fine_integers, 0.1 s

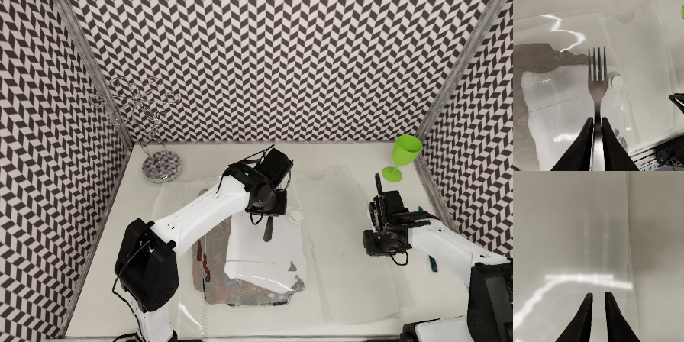R 267 -274 50, 22 -1 -98, 1 -100 1, 19. L 331 27 171, 33 -23 -92, -18 -97 18, 11. Camera -109 67 878, 63 0 -78, 0 -100 0
26688,-27396,4952,31156,197,3396,1876,33143,2661,17097,28766,-2150,5157,1058

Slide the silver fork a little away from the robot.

27210,-26697,6988,31196,187,3815,2510,33148,2656,17107,28758,-2131,5168,0
